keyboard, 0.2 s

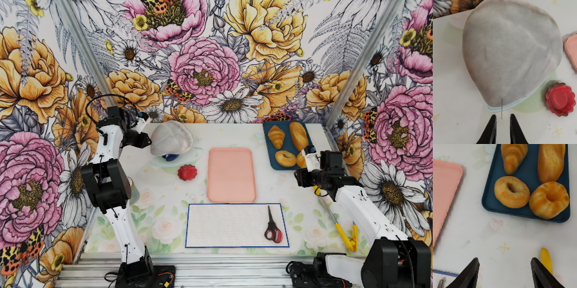R 346 746 472, -11 75 66, 99 0 17, 59. L -314 735 633, 36 82 45, 89 -16 -43, 16. Camera 886, -1 76 65, 100 1 0

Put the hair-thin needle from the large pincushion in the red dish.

L> d2 f5 w2
